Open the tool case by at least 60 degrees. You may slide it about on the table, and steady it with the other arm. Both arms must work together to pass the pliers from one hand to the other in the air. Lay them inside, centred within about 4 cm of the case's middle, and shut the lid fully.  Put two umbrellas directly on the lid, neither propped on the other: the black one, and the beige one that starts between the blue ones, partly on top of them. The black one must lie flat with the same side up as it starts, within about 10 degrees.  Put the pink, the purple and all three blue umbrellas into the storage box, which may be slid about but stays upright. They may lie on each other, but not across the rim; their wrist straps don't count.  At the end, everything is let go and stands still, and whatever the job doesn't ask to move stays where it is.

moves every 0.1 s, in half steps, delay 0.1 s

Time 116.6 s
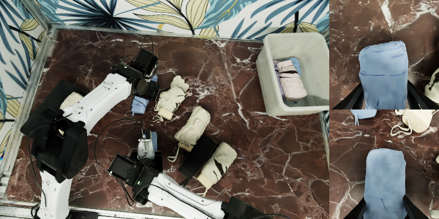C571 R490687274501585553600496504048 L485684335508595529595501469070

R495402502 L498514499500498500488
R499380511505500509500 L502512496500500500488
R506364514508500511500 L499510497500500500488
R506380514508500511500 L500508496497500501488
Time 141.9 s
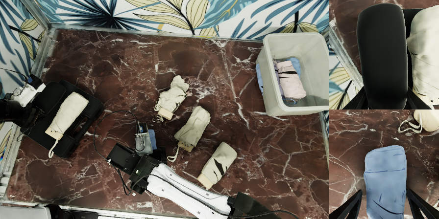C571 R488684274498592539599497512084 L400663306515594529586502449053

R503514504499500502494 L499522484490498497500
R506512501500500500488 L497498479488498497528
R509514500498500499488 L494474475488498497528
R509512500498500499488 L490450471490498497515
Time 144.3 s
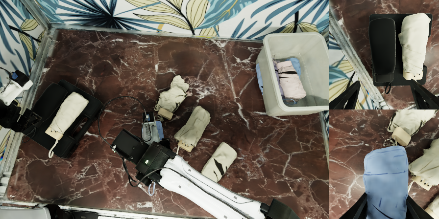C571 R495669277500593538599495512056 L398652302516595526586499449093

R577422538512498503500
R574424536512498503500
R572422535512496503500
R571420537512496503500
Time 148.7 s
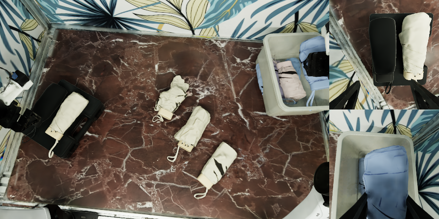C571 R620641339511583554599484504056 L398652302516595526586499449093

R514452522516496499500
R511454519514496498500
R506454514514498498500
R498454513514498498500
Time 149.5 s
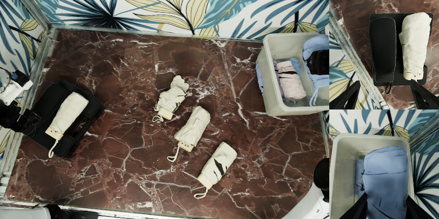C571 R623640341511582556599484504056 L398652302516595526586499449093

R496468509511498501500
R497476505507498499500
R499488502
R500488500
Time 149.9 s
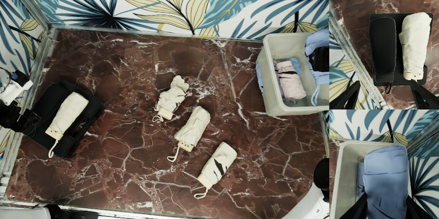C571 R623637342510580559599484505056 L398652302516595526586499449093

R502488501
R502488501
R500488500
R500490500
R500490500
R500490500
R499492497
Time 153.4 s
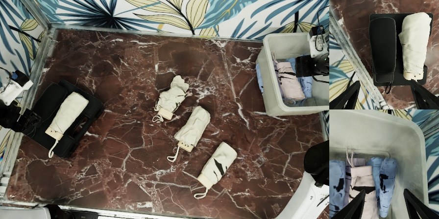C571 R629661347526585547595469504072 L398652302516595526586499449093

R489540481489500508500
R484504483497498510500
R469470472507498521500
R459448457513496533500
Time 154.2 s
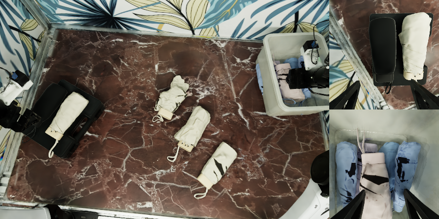C571 R623666338509589544599486506077 L398652302516595526586499449093

R463350439521500526511
R468344433518500518500
R474370440512500512500
R476400448506500510500
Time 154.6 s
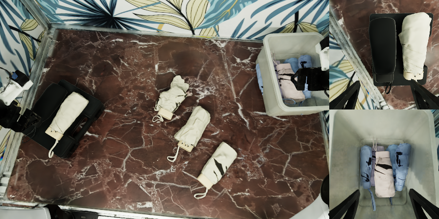C571 R619649330501586551600495506093 L398652302516595526586499449093

R484436465505500509500
R489452477505500507500
R492452485508500506500
R493450488509500504500
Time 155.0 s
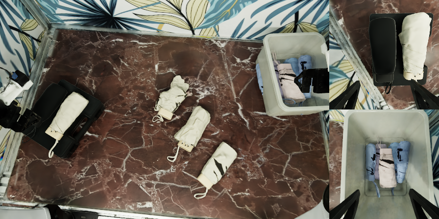C571 R617645326500587550600497506093 L398652302516595526586499449093

R494450490509500504500
R494448490511500505500
R496450494512500503500
R497456496511500501500
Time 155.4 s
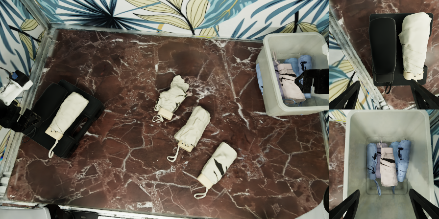C571 R617643325498587550600499506093 L398652302516595526586499449093

R497474501506500501500
R497496501
R499512502
R500516500
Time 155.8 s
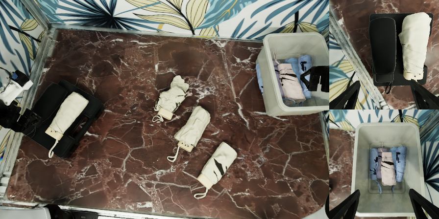C571 R617637325498584555600499506093 L398652302516595526586499449093

R500516500
R502514501
R502514501
R502514501
R501514503
R502514501
R502514501
R502512501
R500508500
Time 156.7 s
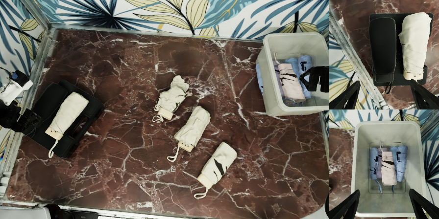C571 R617638325497584554600499506093 L398652302516595526586499449093

R500506500
hold
hold
hold
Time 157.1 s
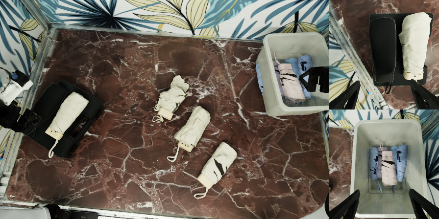C571 R617639325497585553600500506093 L398652302516595526586499449093

hold
hold
hold
hold
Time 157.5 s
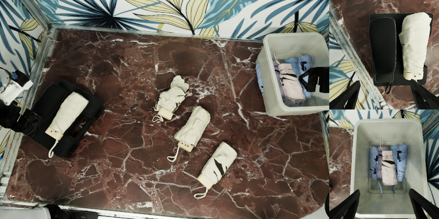C571 R616639325497585553600500506093 L398652302516595526586499449093

hold
hold
hold
hold
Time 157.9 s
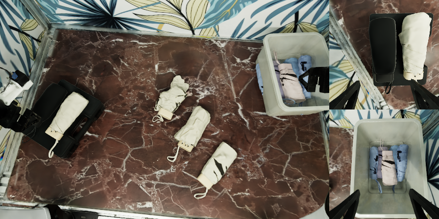C571 R616639325497585553600500506093 L398652302516595526586499449093

hold
hold
hold
hold
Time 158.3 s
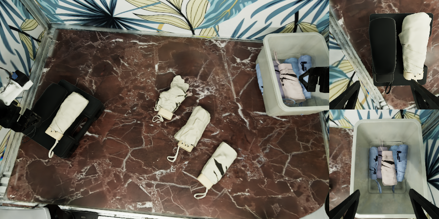C571 R617639325497585553600499506093 L398652302516595526586499449093

done
